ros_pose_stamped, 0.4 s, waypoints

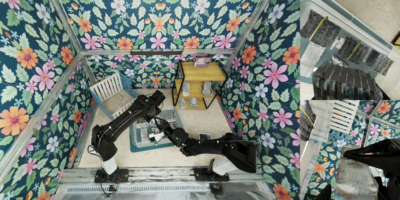R 272 26 208, 78 62 -1, -19 24 95, 52. L 306 55 211, 35 -10 -93, 59 -75 30, 61. Camera -120 73 885, 63 -1 -77, -1 -100 0
right_pose: {position: {x: 0.2719, y: 0.0261, z: 0.2082}, orientation: {x: 0.205, y: 0.679, z: 0.579, w: 0.401}}
right_gripper: {position: 0.0521}
left_pose: {position: {x: 0.3059, y: 0.0552, z: 0.2106}, orientation: {x: 0.922, y: 0.340, z: 0.151, w: 0.109}}
left_gripper: {position: 0.0612}

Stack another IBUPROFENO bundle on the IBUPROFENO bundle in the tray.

right_pose: {position: {x: 0.2614, y: 0.0185, z: 0.2061}, orientation: {x: 0.205, y: 0.678, z: 0.578, w: 0.404}}
right_gripper: {position: 0.0534}
left_pose: {position: {x: 0.3112, y: 0.0593, z: 0.2136}, orientation: {x: 0.921, y: 0.341, z: 0.155, w: 0.109}}
left_gripper: {position: 0.0449}
